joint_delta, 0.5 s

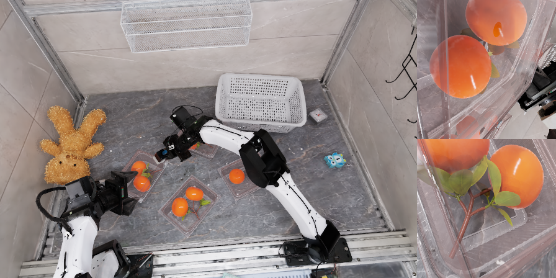R joints 43 146 120 -36 -39 -80, 358 170 44, -16 71 -68, 77 52 36, 0. L joints 22 50 18 -25 47 -61, 231 259 100, 61 -54 -57, 63 -11 77, 88. Camera -126 24 889, 55 -2 -83, -7 -100 -2

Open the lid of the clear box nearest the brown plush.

R508488488508495507500 L507558558465478340501
